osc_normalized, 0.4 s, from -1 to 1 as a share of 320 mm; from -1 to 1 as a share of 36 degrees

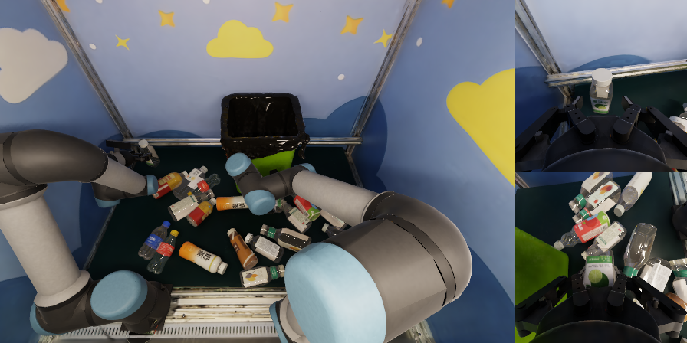R 333 -126 119, 7 -41 -91, -100 1 -8, 51. L 609 479 116, 80 -15 -58, -18 -98 0, 80. Camera -130 -64 880, 64 -1 -77, 0 -100 1

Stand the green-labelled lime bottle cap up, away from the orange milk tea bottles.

[-0.001, 0.001, -0.001, -0.005, -0.002, 0.003, 0.73, 0.000, 0.000, 0.000, 0.000, 0.000, 0.000, -0.87]
